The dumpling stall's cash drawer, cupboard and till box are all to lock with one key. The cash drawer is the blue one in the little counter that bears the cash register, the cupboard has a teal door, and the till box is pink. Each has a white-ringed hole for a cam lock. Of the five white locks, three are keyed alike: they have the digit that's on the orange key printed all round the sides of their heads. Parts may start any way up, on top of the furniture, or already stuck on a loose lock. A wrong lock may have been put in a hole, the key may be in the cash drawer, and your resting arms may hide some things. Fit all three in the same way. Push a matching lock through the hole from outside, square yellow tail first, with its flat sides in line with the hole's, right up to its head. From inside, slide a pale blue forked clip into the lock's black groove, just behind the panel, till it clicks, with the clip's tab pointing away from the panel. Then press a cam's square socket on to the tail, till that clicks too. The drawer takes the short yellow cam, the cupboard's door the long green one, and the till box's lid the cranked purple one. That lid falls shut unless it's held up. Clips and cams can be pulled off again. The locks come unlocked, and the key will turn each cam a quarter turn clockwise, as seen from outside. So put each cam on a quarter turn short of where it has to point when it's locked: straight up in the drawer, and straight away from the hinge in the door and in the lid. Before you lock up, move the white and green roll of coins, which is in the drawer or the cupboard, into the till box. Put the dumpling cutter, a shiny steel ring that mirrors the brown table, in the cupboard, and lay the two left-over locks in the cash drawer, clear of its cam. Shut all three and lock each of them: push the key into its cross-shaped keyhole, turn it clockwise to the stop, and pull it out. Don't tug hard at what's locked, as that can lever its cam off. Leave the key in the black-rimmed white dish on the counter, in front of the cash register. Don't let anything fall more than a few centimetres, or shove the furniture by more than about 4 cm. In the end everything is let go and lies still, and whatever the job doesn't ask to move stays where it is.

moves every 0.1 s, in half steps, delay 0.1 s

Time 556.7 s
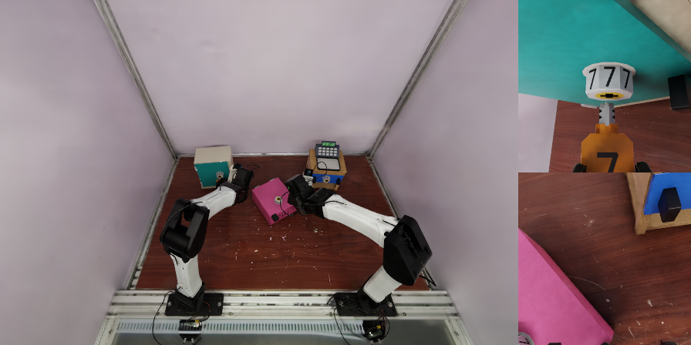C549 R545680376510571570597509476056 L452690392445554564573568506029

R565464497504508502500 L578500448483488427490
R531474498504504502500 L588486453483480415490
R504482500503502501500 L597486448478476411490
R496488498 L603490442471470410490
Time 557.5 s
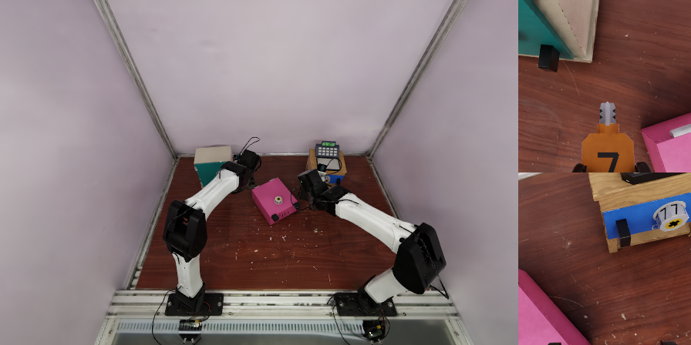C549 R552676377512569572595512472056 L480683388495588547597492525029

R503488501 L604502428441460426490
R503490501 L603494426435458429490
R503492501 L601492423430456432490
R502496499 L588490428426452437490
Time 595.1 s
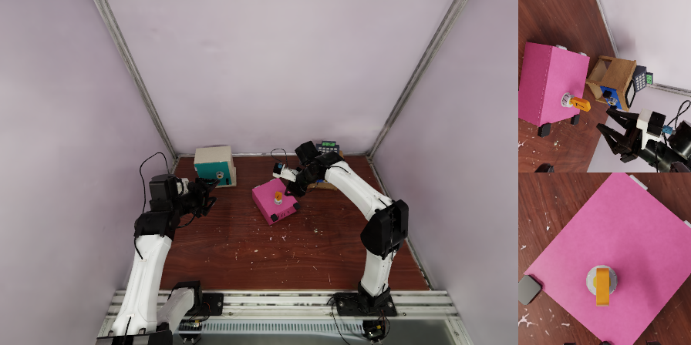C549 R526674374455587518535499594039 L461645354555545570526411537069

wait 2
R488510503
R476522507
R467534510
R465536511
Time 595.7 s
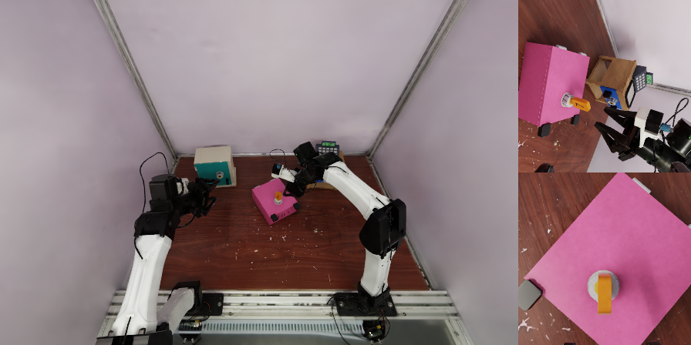C549 R523676375454587517534500594039 L461645354555545570526411537069

R474528511
R482522513
R488518512
R490518511
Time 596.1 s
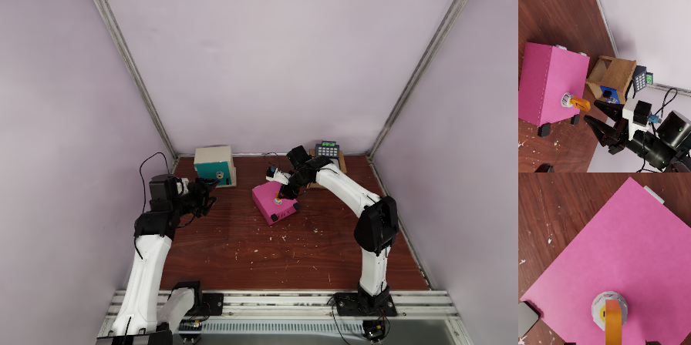C549 R519680375453587516534501594039 L461645354555545570526411537069

R493518508
R495518507501502497500
R499518505
R498520504500502496500
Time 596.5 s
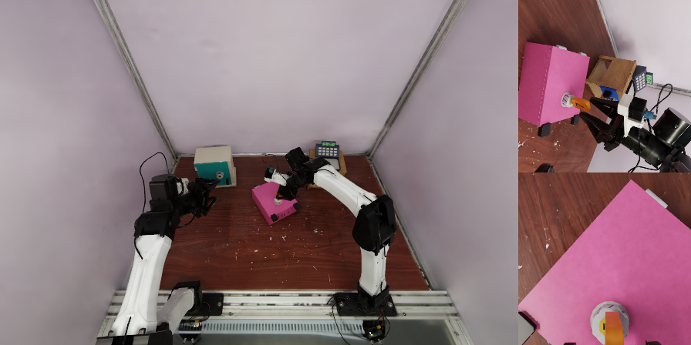C549 R517683376453587516534501594039 L461645354555545570526411537069

R498518501
R499514503
R504508502
R505506504
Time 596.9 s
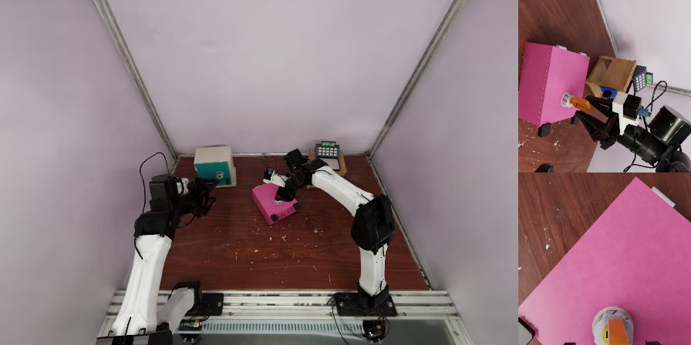C549 R516685376453587515533502594039 L461645354555545570526411537069

R505504504
R505504504
R504504502
R504504502
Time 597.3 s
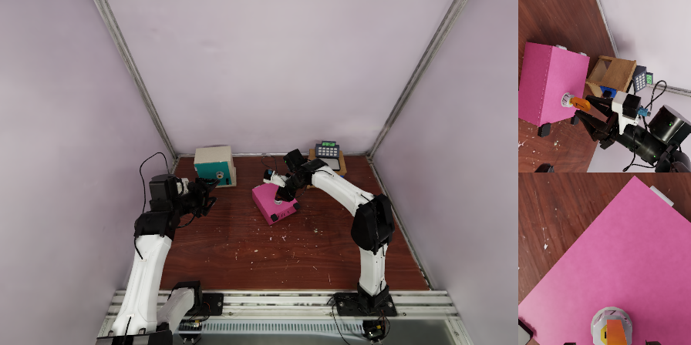C549 R517685376454587516534501594039 L461645354555545570526411537069

hold
hold
R500500500500500500462
R500498500498500501462
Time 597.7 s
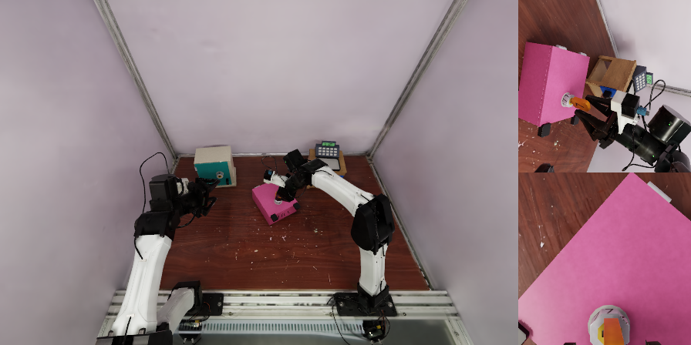C549 R517686376455588516535500594016 L461645354555545570526411537069

R499498498498500501484
R502500503500502500492
R500500500498500501492
R502498499498500501492
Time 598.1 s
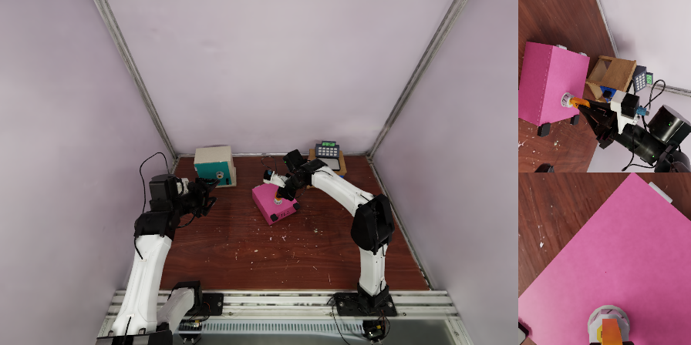C549 R517686376455588516535500594010 L461645354555545570526411537069

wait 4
R507478496495500503492
R513458495491502505492
R510448494491502505492
R512446493491504505492
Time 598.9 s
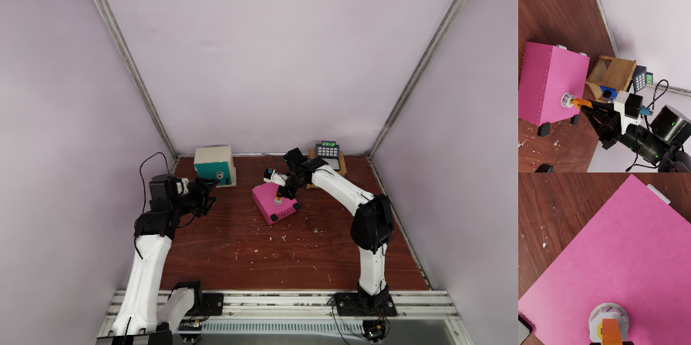C549 R517681376454587515535502594010 L461645354555545570526411537069

R517456493485514506492
R521464492478524510492
R533468504468542516492
R537466516460558523492
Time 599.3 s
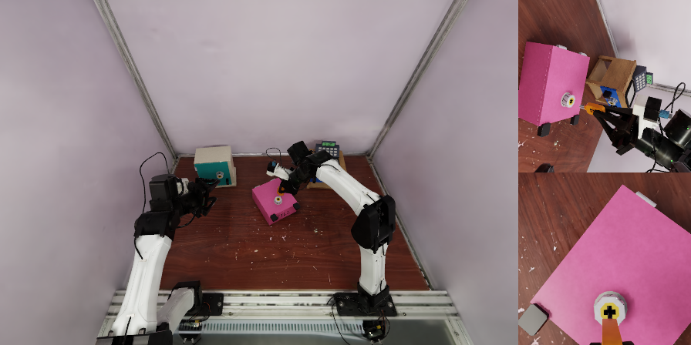C549 R520676376452587513544512589010 L461645354555545570526411537069

R547462528454570529492
R551464535451576531492
R555468539449580532492
R557468543449580532492
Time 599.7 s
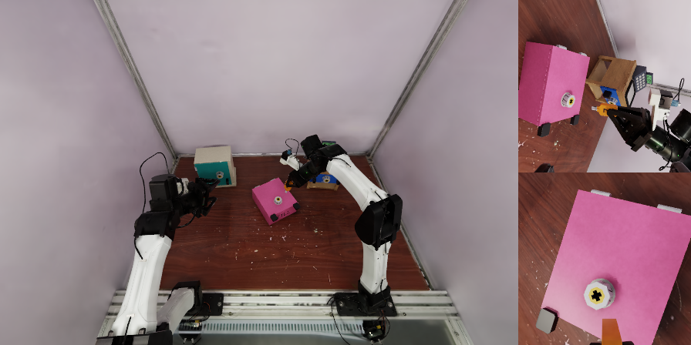C549 R530671383445583514570536561010 L461645354555545570526411537069

R558468545450580534492
R563464549451580535492
R564462555455578538492
R565460564459578540492
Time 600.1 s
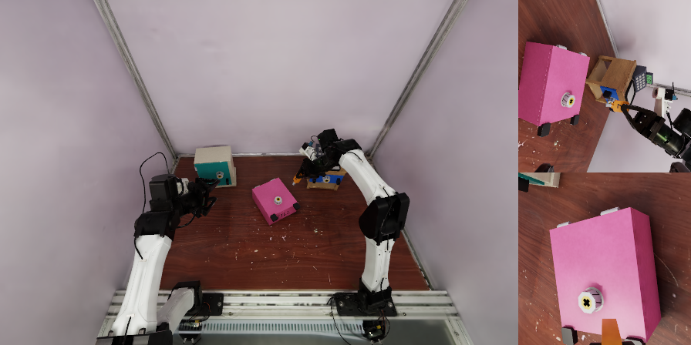C549 R541668391440577519580558517010 L461645354555545570526411537069

R569460564458576543492
R570460561459576545492
R574460559458574547492
R575462558456572548492
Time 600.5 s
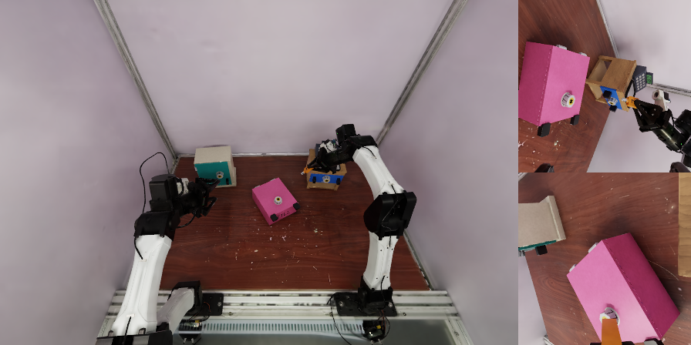C549 R554664400435570528564571471010 L461645354555545570526411537069

R576462560457570550492
R578464559457568553492
R575480549451566554492
R572492544447562556492
